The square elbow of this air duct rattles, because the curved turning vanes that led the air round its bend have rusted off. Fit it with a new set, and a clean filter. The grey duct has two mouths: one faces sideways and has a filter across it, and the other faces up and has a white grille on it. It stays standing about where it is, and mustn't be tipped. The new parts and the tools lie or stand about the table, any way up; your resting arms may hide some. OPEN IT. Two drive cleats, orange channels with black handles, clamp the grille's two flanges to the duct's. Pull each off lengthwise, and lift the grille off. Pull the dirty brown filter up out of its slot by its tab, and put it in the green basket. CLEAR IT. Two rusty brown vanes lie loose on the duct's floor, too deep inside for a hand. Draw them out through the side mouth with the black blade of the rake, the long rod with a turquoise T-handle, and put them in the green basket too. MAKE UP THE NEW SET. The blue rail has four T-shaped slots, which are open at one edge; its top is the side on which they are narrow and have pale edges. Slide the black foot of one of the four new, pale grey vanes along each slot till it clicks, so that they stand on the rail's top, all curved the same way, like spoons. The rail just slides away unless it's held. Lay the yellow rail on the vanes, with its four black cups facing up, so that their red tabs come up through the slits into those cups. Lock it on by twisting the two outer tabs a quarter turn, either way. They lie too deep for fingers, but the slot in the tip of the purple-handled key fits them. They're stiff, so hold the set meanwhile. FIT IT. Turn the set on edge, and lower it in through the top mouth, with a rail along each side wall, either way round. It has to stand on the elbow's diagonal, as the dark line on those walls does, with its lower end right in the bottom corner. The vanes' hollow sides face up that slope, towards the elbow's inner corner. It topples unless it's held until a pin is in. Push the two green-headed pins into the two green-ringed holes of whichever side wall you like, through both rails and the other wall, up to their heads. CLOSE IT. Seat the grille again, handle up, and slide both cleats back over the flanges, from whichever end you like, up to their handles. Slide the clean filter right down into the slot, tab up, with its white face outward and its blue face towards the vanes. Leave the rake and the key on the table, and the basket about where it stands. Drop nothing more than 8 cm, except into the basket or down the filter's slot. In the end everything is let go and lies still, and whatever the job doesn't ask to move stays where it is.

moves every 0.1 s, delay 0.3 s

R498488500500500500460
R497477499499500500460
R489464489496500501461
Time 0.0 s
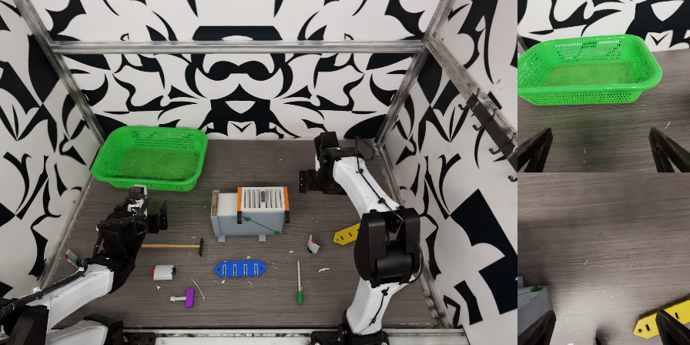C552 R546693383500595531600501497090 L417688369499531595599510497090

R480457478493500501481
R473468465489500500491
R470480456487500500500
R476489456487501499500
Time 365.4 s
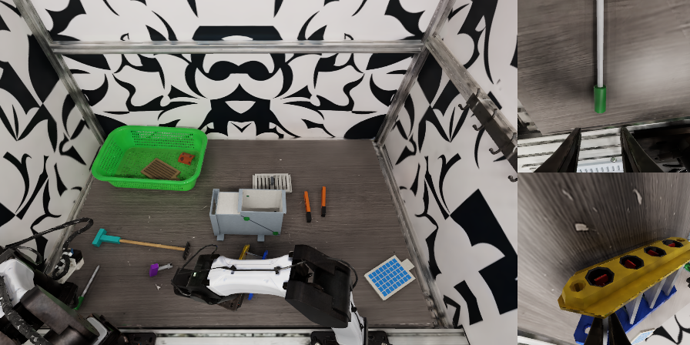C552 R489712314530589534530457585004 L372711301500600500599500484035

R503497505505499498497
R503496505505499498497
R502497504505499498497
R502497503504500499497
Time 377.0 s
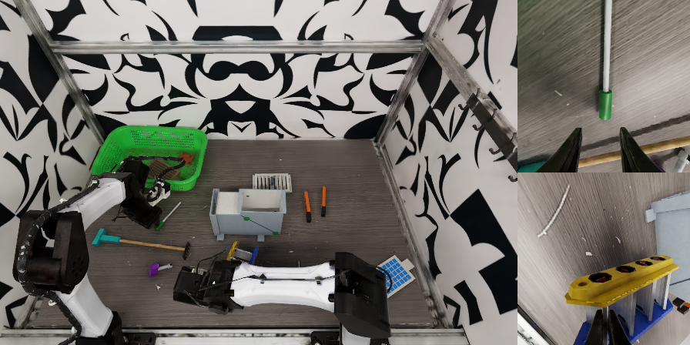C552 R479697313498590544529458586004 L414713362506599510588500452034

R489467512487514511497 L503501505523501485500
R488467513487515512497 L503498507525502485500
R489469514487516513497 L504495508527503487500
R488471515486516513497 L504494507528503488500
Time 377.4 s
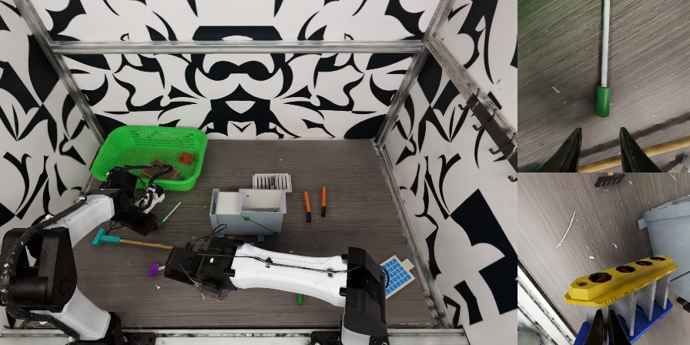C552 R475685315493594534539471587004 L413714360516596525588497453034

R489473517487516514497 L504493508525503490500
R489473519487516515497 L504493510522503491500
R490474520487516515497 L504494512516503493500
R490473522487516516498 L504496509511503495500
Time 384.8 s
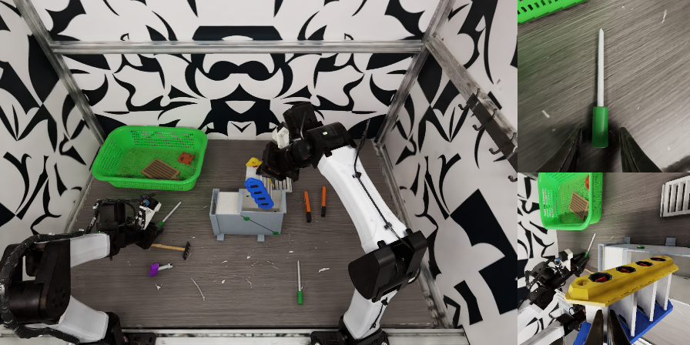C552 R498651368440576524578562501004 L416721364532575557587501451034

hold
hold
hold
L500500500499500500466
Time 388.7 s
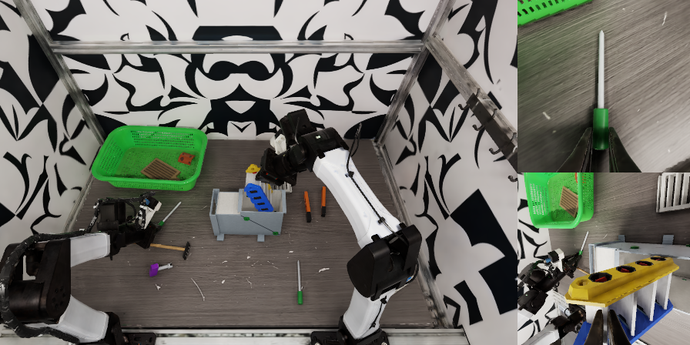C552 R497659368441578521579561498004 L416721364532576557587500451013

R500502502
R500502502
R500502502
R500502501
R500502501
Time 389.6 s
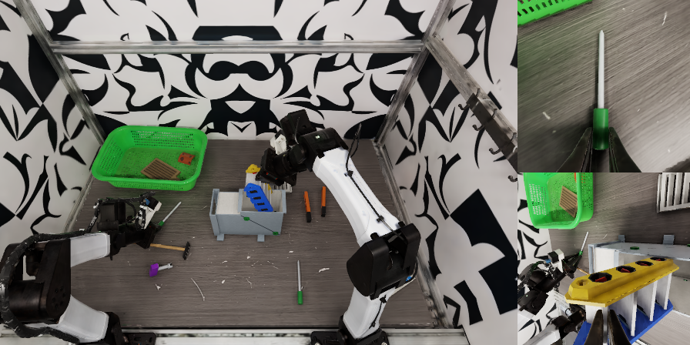C552 R497659369440578520579561498004 L416721364532576557587500451013

R496515499499499493498
R496523499499500489498 L505487502
R497526499500500486498 L510474505500502500490
R498525498501500486498 L519465501496501499490
R500524499501501487498 L525458498495498497490
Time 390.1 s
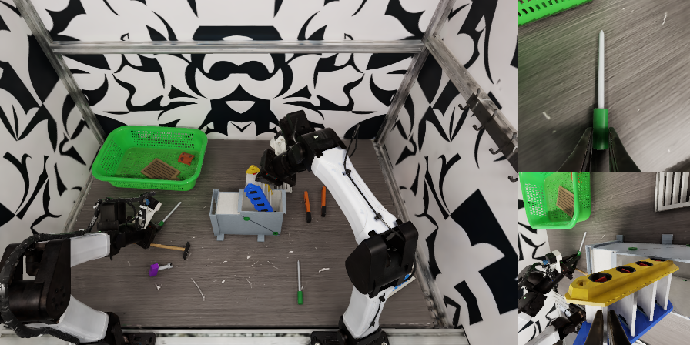C552 R497662370442579519580560496004 L416721364532576557587500451013

R502522500501501488498 L527458494493496496490
R502522501501501488498 L528467485488491496490
R502523501501501489498 L528476478485488496490
R502520500501500490498 L522483479486488496490
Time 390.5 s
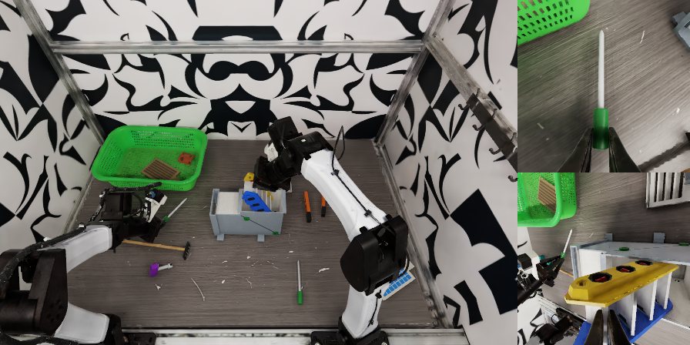C552 R496670369451585518586550497004 L424711364534579552586497449013

R502521500501501490498 L520486476486485497490
R501522501502501490498 L521487475486482498490
R501519500502500491498 L517486481490484499490
R501520500502500490498 L518487479492483500490
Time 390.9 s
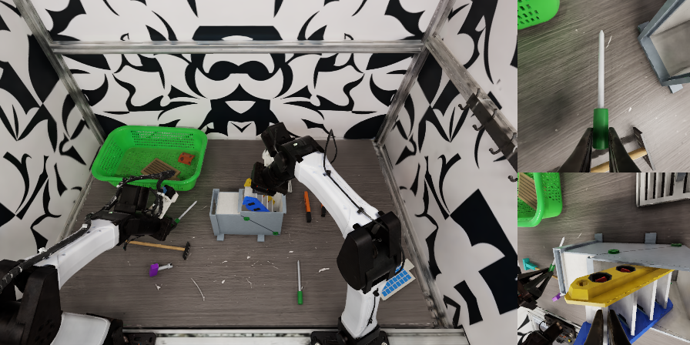C552 R496675369457588518589545496004 L433707358533585542589488455013

R502520501502500490498 L517488477492480502490
R502517500502500491498 L514489481494482502490
R502518500501501492498 L516489479495481502490
R503517500501501493498 L515490478497478504490
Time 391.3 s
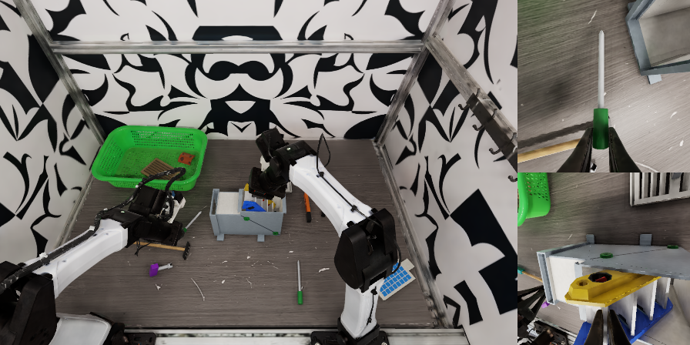C552 R495680369462591518592539496004 L440706349527591532594484469013

R503513500502501494498 L511490483499481503490
R503514500501500494498 L514490481501481503490
R502515500502500494498 L513491481504478504490
R502512500502500494498 L510491487505482503490
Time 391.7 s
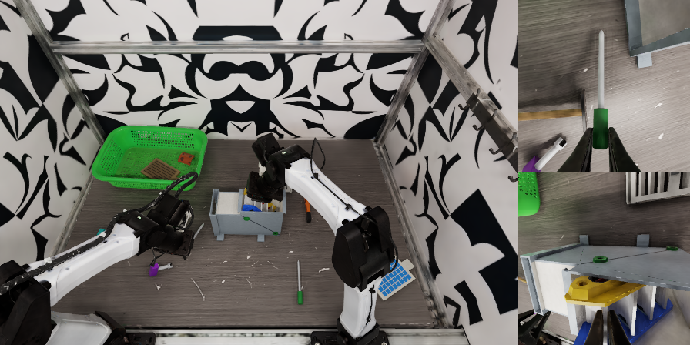C552 R495686369465592518593536496004 L449706338517595526598487483013

R502515499501500494498 L514491485508482502490
R502515499501500494498 L514493486511479501490
R502514499501500493498 L524493480515481499490
R502513499501500492498 L527495480518481496490
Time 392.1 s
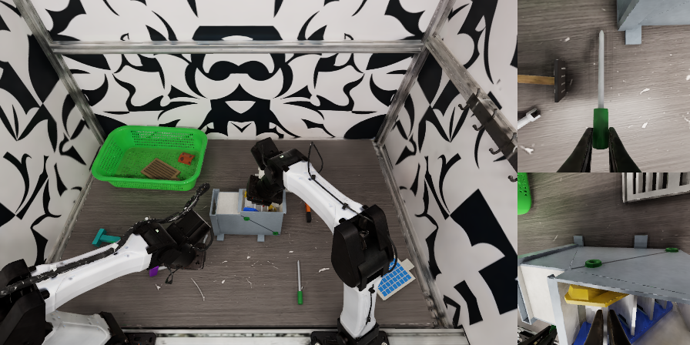C552 R495689369467593518594534496004 L454706331509596527600492494013

R501509499501500493498 L517496490516482495490
R502506499502500492498 L520496494517484490490
R502505499502500492498 L524496494518486486490
R503504499501501492498 L520498495516489488490
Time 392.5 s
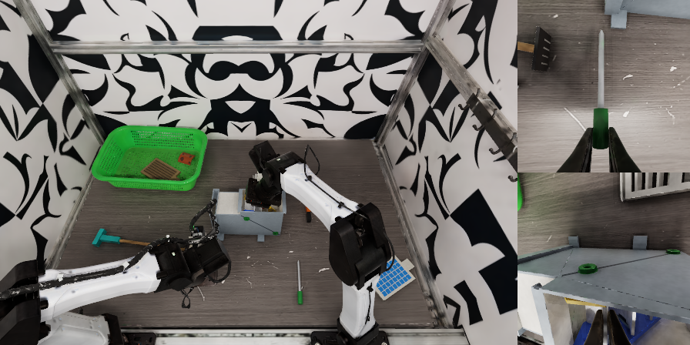C552 R494693369469594517595532497004 L464706320506592539600492504013

R503505499501501491498 L525496496515492484490
R503505500501501490498 L529494499515493480490
R503504500501501490498 L535489503515496477490
R504504499501501489498 L539485506514498475490
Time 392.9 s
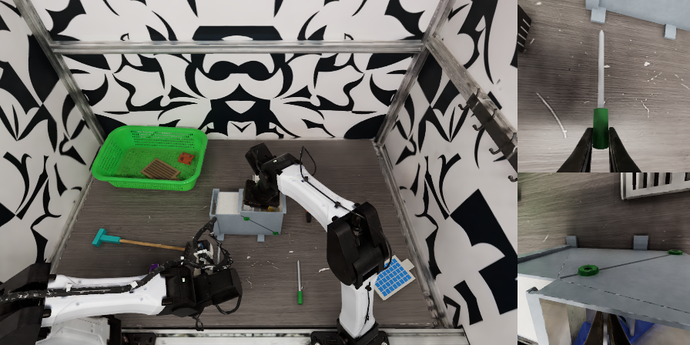C552 R494694369471594518595530497004 L471706316511586550598482509013

R506503498500501490498 L528485511511498480490
R507502498500501491498 L522483516510498482490
R508501498500501492498 L518483518509499485490
R508501498501501493498 L516481519509500486490
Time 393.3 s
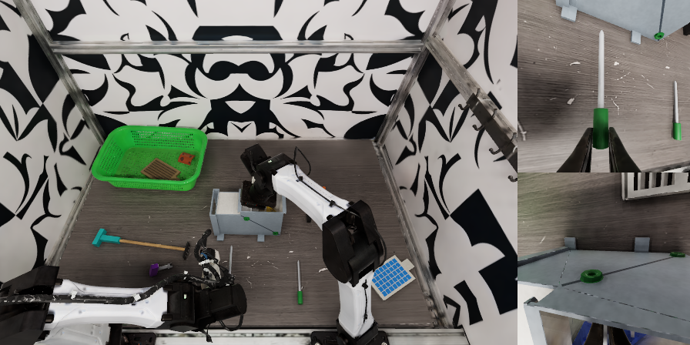C552 R492695369475595518596526497004 L480704314526577559593463507013

R508501498501501493498 L514481519508501487490
R508501498501501493498 L509483517507500490490
R508500498500501494498 L506484515506500492490
R506500498500500496498 L505484513506501492490
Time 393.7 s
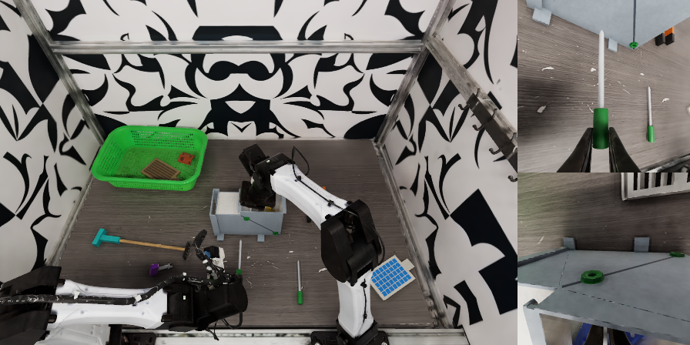C552 R492695369476595518597525497004 L487701318537569563586450504013

R504500499 L504484514506501493490
L503484513505501493490
L504483512505501493490
L504484511504501493490
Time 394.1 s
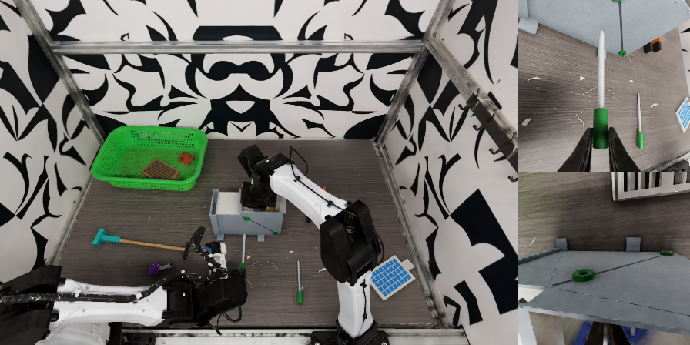C552 R494695369482596519598519496004 L488700321540565565584446502013

L503486508504501494490
L501489506503501495490
L501490505503501495490
L500490505502501495490
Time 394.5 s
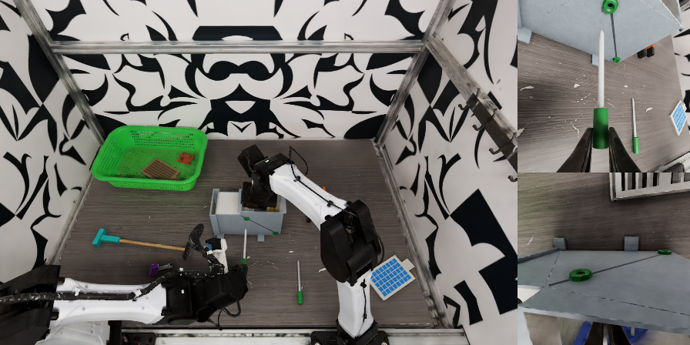C552 R494696369482597519598519496004 L489698323542562566583444501013

L500490504502501495490
L500490504502500496490
L500491503502500496490
L501495503
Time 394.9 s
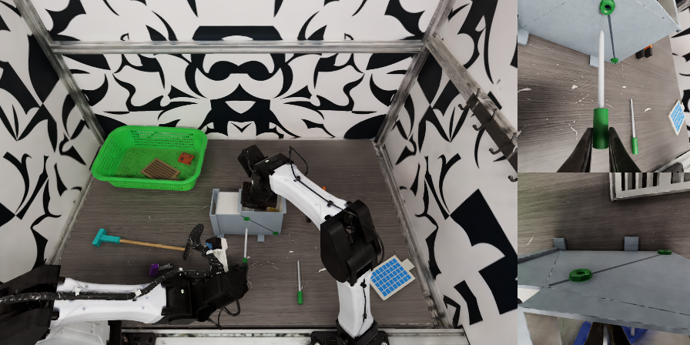C552 R494695369482597519598519496004 L489697323543562566582443500013

L500498502
hold
hold
hold
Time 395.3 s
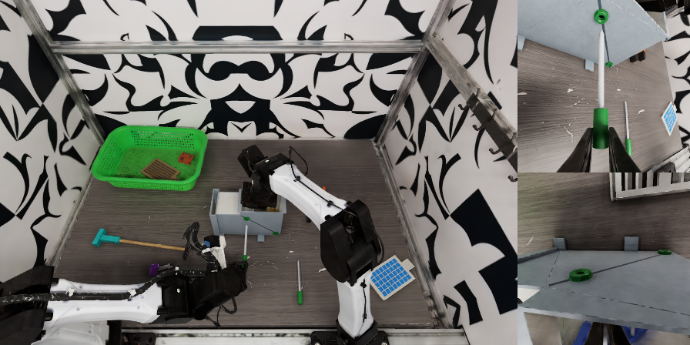C552 R494695369482597519598519497004 L489695324545559567580440499013

hold
L499501502
L499501504
L499501507
L499501507
L500501507
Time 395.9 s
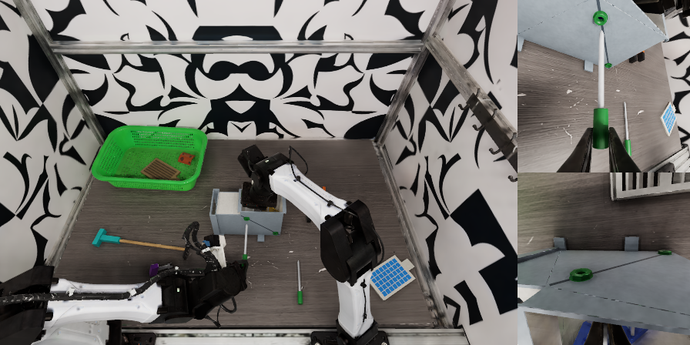C552 R494695369482597519598519497004 L489695324545559567580440498013

L500501506
L501502506
L501502505
L501502505
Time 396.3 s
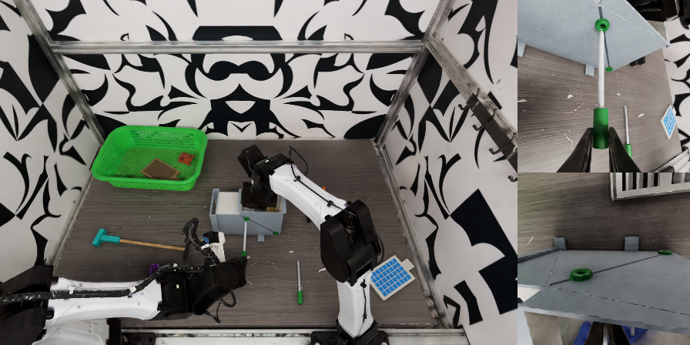C552 R494695369482597519598519497004 L489695327545558568580440499013

L502502505
L502503506
L502503506
L502502507
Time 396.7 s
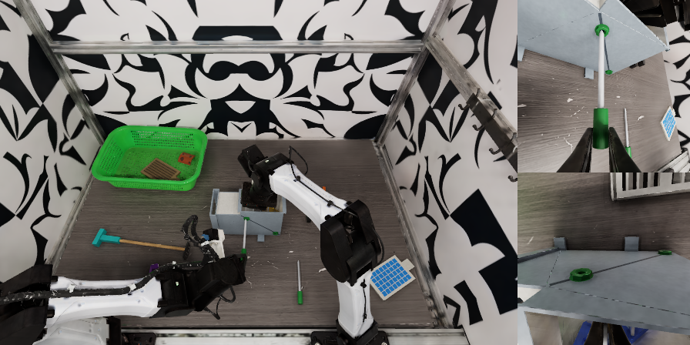C552 R494695369482597519598519497004 L489695328545558567580440499013

L502502508
L502502509
L502502509
L502502511
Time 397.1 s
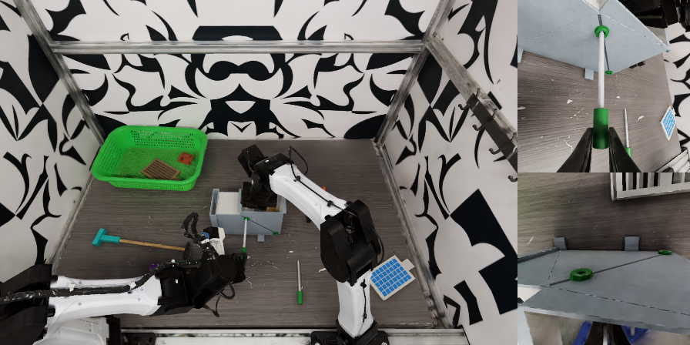C552 R494695369481597519598519497004 L489695329546559566580440498013

L502502512
L502502511
L502501511
L502501512
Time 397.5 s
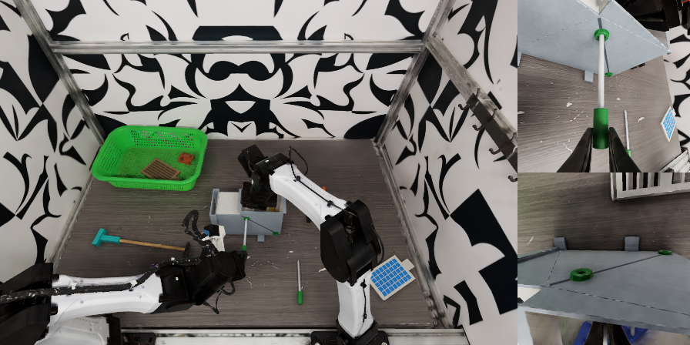C552 R494695369481596519598519497004 L489695331547558566579439498013

L502501514
L502501513
L502500512
L502501512
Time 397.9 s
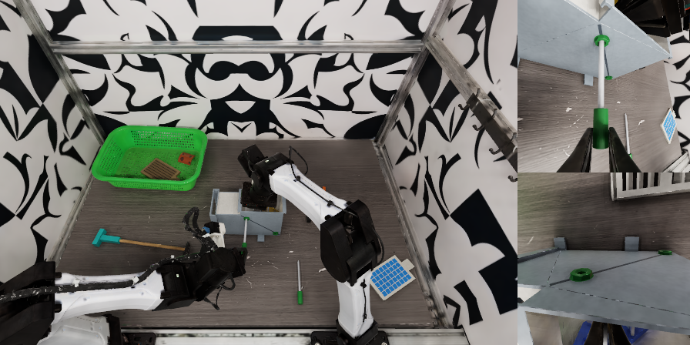C552 R494695369481596519598519497004 L489695334547558566579439497013

L502501514
L502501513
L502500513
L502500513
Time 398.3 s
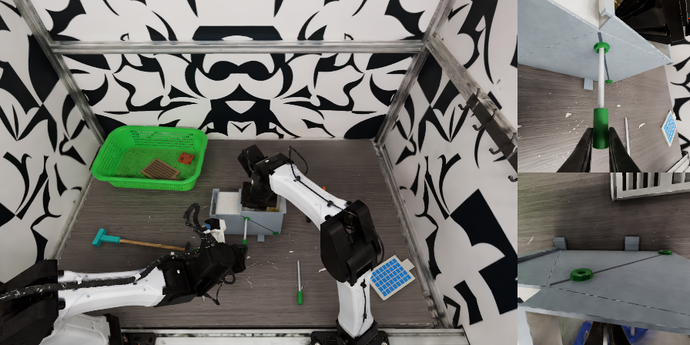C552 R494695369481596519598519497004 L489695336547558566579439497013

L502500514
L502501512
L502501513
L502500513
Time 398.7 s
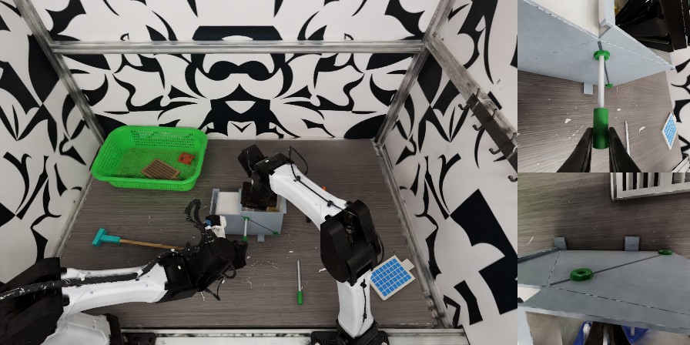C552 R494695369481596519598519497004 L489695338547558566579439497013

L502500515
L502501513
L502501513
L502501514
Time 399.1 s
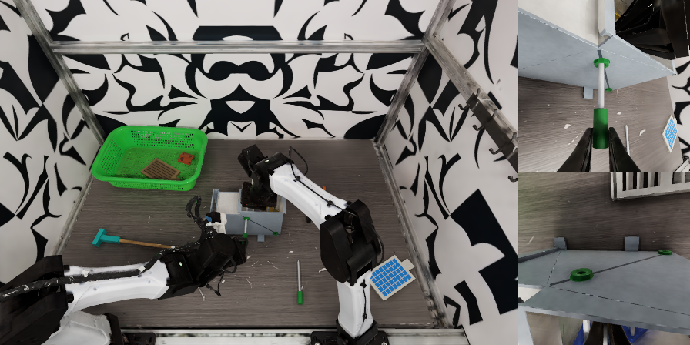C552 R494695369481596519598519497004 L489695340547558566579439497013

L502500513
L502500513
L501501512
L501500512
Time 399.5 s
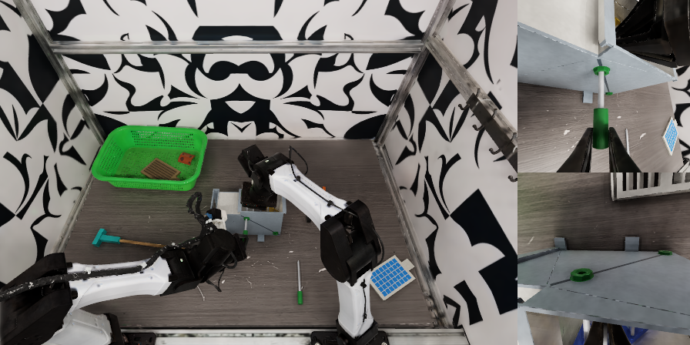C552 R494695369481596519598520497004 L489695343547558566579439497013

L501500512
L501500512
L502500513
L502500513
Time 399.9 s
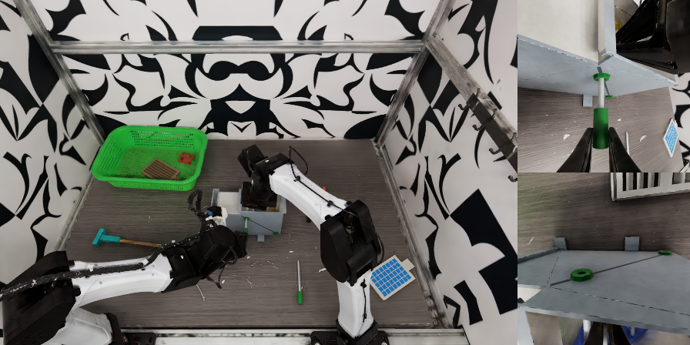C552 R494695369481596519598519497004 L489695344547558566579439497013

L501500513
L501501511
L501501509
L501501509
